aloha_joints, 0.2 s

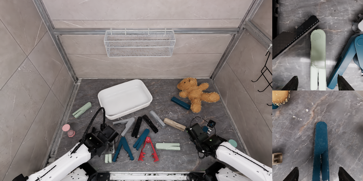R joints 31 55 23 -39 38 60, 207 -305 80, 53 -40 -74, -60 -80 0, 60. L joints -38 52 31 -57 -12 -43, 146 231 80, 29 3 -96, 12 -99 0, 58. Camera -111 65 879, 64 0 -77, 0 -100 -1
[-0.670, 0.903, 0.534, -0.989, -0.217, -0.758, 0.64, 0.538, 0.965, 0.405, -0.674, 0.667, 1.050, 0.66]

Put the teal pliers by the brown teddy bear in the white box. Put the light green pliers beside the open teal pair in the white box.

[-0.672, 0.907, 0.544, -1.025, -0.211, -0.780, 0.64, 0.537, 0.971, 0.407, -0.679, 0.674, 1.051, 0.65]
